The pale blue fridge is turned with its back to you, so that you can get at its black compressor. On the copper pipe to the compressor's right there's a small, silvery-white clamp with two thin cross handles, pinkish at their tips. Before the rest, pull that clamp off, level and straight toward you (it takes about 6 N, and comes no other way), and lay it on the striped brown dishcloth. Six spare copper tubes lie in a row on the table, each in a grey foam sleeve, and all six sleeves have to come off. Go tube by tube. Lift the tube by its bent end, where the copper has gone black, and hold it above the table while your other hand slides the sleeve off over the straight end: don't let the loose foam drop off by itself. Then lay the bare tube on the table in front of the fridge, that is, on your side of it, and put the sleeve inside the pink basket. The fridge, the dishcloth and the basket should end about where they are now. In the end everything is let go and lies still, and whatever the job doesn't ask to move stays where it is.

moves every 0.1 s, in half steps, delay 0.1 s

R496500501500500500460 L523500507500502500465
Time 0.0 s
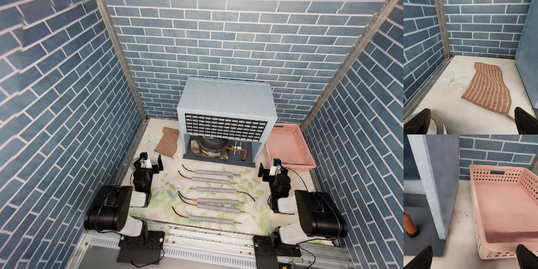C550 R593698361515525596599490487092 L428689369494511599600499506092

R492500501500498502460 L548500513498504500465
R488500504500498502474 L572498520498506500480
R484498504502498502495 L581492526498504500500
R482498505503498504500 L577490531498500500500
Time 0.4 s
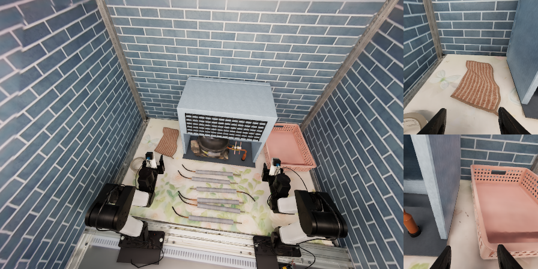C550 R591698361514525596599490488049 L439690370500513599600500500057

R488498504 L548494523
R493496505 L546498522498494498500
R493494505505500503500 L553500518496494499500
R491494505 L572496524498498498500
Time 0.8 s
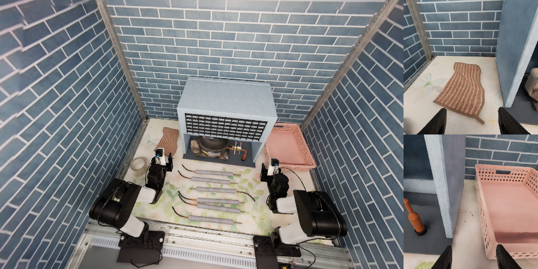C550 R589698361512526596599490490049 L449690373501515599600501498057

R493492507 L555494518
R491488507507500503500 L551496515498496498500
R491486507507500505500 L558500512496496499500
R489486510507500505500 L581496514498500498500
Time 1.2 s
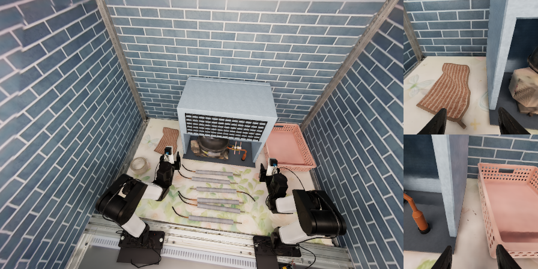C550 R588699362511526596599491491049 L458690375504516599600501496057

R491486509507500505500 L560498511
R491486509507500503500 L554500508496498499500
R492486511508502503500 L557500506
R488484512509500505500 L580496506498500498500
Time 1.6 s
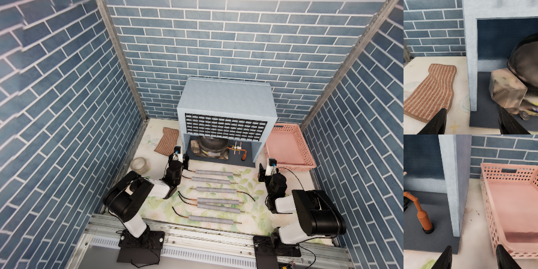C550 R586699362509526596599492492049 L470690376507517598600502493057

R492484511509502505500 L565500502
R494478513509502505500 L557504500496498501500
R492478513511502504500 L561504499496498501500
R490478516511500504500 L579500498496500499500
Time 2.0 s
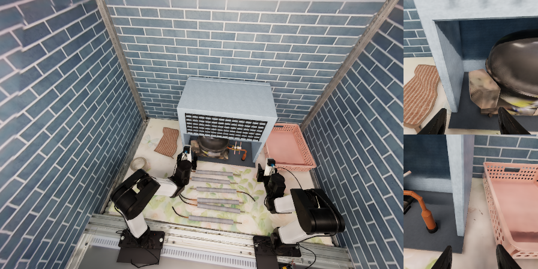C550 R584699362508527596600493493049 L481690376510518598599502490057

R492478515510500502500 L564500497
R492478517510502502500 L558504495
R490476518511500504500 L560506495496498501500
R488476518511500504500 L578506495
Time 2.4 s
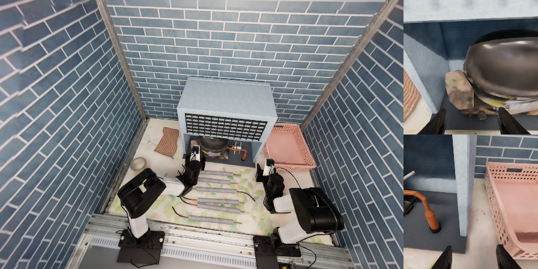C550 R582700362507526596600494495049 L494690375512520597599502487057

R492476517511502504500 L564506493496500501500
R490476518511502504500 L562506493496500501500
R491476520511500504500 L562508493
R491476520511500504500 L580508492496500499500
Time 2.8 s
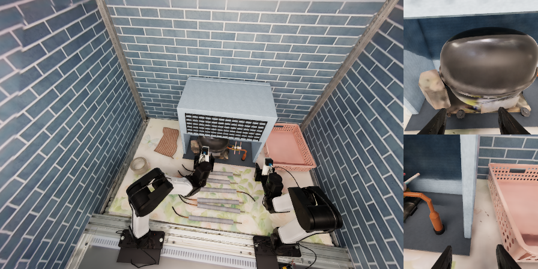C550 R581699363506526596600495495049 L506691374515521597599502484057

R492476517511502504500 L563508491
R491478520511500504500 L561510489496500501500
R491478520511500504500 L561510491496498501500
R491478522511500504500 L579510490496500501500
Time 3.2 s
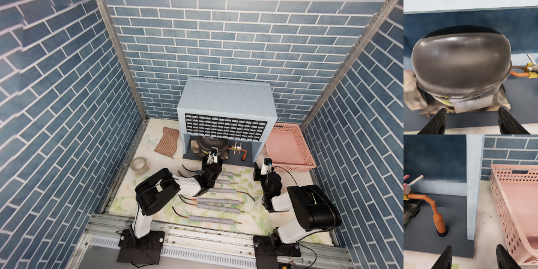C550 R579699364505525597600496496049 L517692373518522596598501481057

R493476519511500504500 L563510487
R493476521511500504500 L561512487496500503500
R493476521509500505500 L555512490496498503500
R493478521509500505500 L564510493496498501500
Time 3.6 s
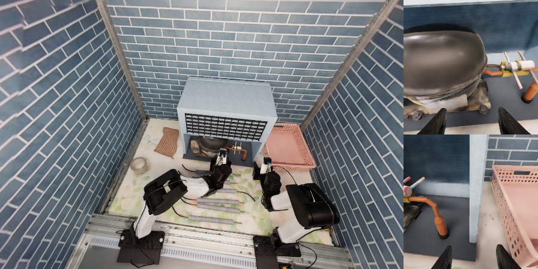C550 R579699365504524597600497497049 L528693371521524595598501478057

R493480519509500505500 L559512487496500503500
R494486515507500505500 L539512490
R494486515507500505500 L528510496
R496482515509500505500 L524508498
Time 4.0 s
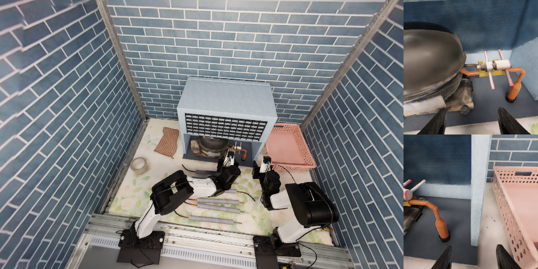C550 R578699366504524597600498497049 L537694369523525594597501476057

R496480517508500503500 L526506498498496500500
R496480517508500503500 L525504494
R494480517508498503500 L523504495
R496482515508498503500 L521504495
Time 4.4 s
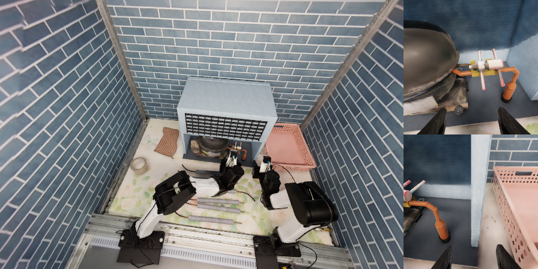C550 R578699367504524597600498497049 L540694369523526594597501476057

R496484515508498503500 L522506497
R496482515508500503500 L519506495
R496480515508500503500 L514506496
R498480512508500503500 L508504497
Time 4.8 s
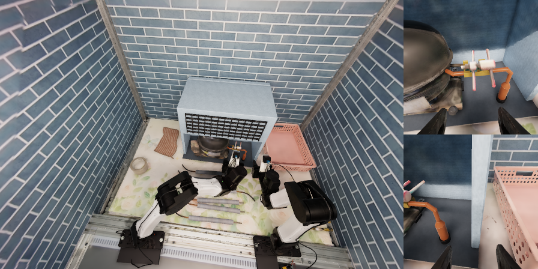C550 R578698368503522597600498497049 L543695368523526594597501476057

R499488506507500503500 L504504499
R498496502
L504502499
L504502499
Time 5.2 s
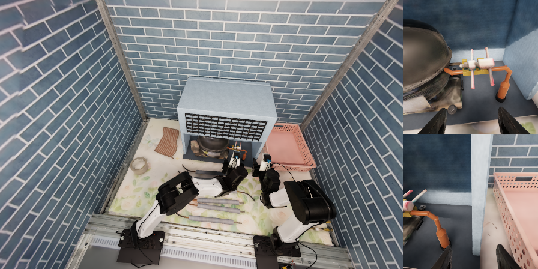C550 R578696369503520598600499497049 L543695368522526594597501476057

hold
hold
hold
hold
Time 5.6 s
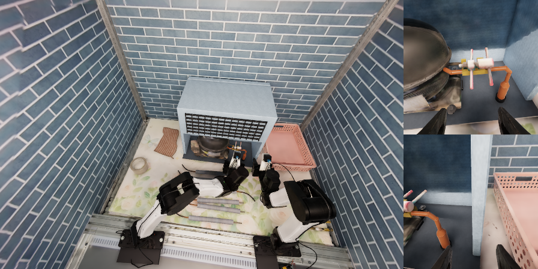C550 R578696369503520598600500497049 L543695368521526594597501478057

hold
hold
R505504523 L521496519
R511504549 L540492539
R514504565 L538494555
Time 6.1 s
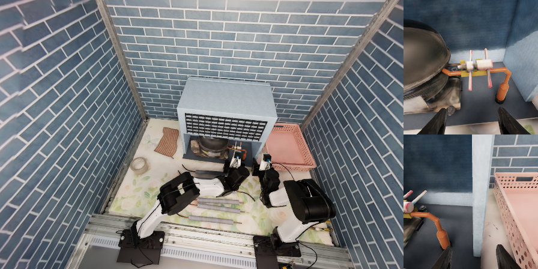C550 R577696372503519598600500497049 L547694370521525594598500478057

R516504564 L521504562
R515510548 L501512559497502507500
R513516536492500497500 L494512553497504507500
R511518517492500497500 L495510533497504507500
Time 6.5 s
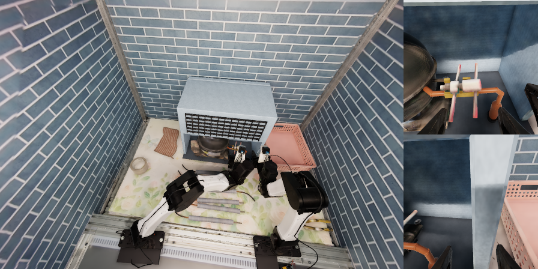C550 R578695382502516599600501497049 L550694378520525595598499479057

R510518502492500497500 L500506514499506506500
R509520495492500497460 L503502504499506506463
R511520494492502497460 L503502504499506504463
R511518494492502497479 L501502504499506504480
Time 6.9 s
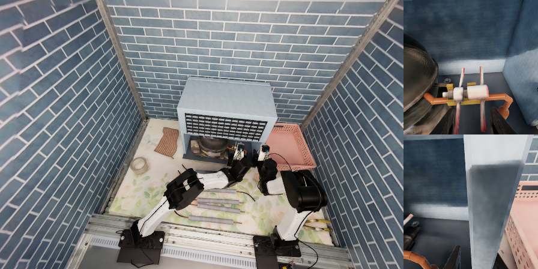C550 R580695383504517598600500495018 L549694379520525595598500480031

R499518494492498497492 L505504503498506502489
R499518496492496497492 L504504501499506504489
R499518494492496497492 L502502502498506502489
R507518495492498499490 L501502496
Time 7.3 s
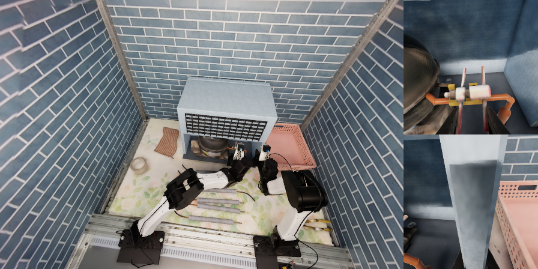C550 R580695383504517598600500495018 L550694379520525595598501479031

R512518496492500499490 L500502488
R516518496492500499490 L498500474
R519518495492502499490 L496498460
R518518495492502499490 L489494441
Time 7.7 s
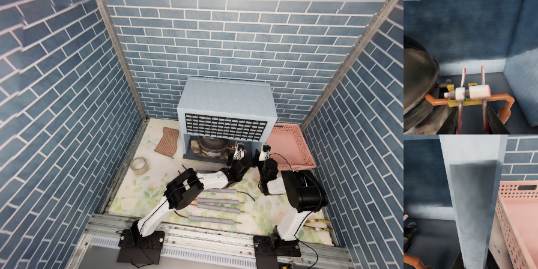C550 R580695383504517598600500495018 L550694379521525595598501478031

R518518495492502499490 L487492423
R507518495492498499529 L483490397
R495518495492496499529 L479488372499492504490
R493516495494496499521 L480484380499490504490
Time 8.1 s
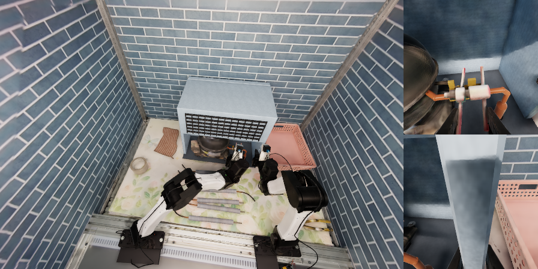C550 R580696383503519598600501496045 L548696370525527593596503473031

R491508469 L466474410502490498490
R493504440 L437464441505486491490
R493502440 L425448475508480487490
R491476439508502499500 L421430483509476480490
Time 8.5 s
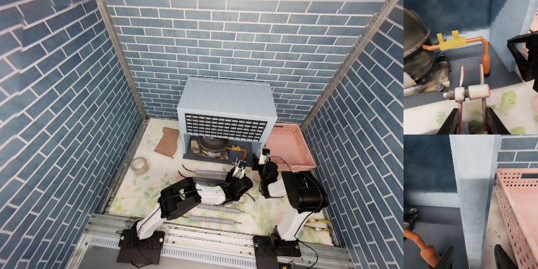C550 R579702376502526596600500498045 L544702355525534591595511469031

R493462438514502498500 L418424492511474476490
R493466426512504498500 L407432489509474476490
R501468449512506498500 L400438495509472476490
R505468479512506498500 L399442499507470477490
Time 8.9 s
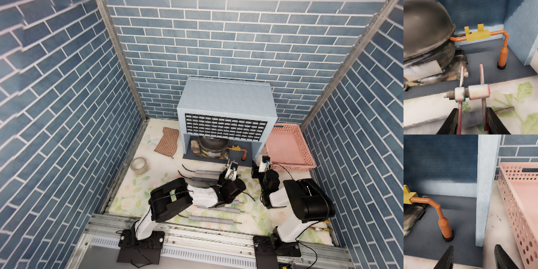C550 R576701367500525597600500500045 L535700353522534591596510473031

R510472497512506500500 L391446504507468479490
R510478497510506499500 L415448511509470480490
R510480497508506499500 L411452511508470483490
R510482497508506499500 L406460510506470485490
